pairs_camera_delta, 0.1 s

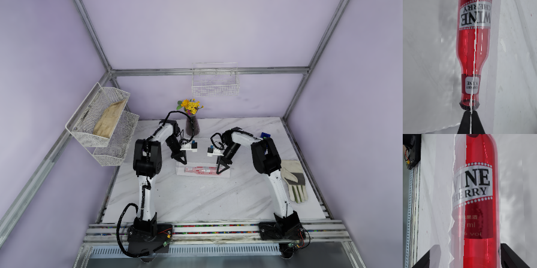R 95 204 938, -53 84 12, 2 -13 99, 64. L -94 160 930, 43 83 37, 0 41 -91, 3. Camera 888, -1 -65 -76

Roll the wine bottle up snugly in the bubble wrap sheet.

R: position x=+1 y=+1 z=+3 rotation rx=+0.3 ry=+0.2 rz=-0.3 grip=-2 | L: position x=+2 y=-5 z=+6 rotation rx=+2.0 ry=+0.8 rz=-0.6 grip=-3
